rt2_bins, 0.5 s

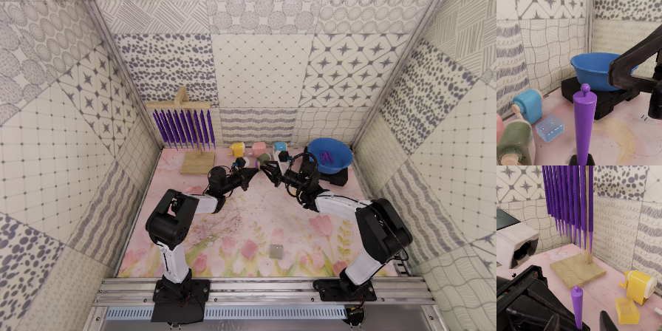R 401 -9 246, 55 84 -2, 84 -55 -1, 27. L 419 27 190, 55 -84 -2, -84 -55 2, 4. Camera -119 61 881, 63 0 -77, 0 -100 0

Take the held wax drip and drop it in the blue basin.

0 137 144 125 128 128 128 179 128 127 127 128 129 127 255
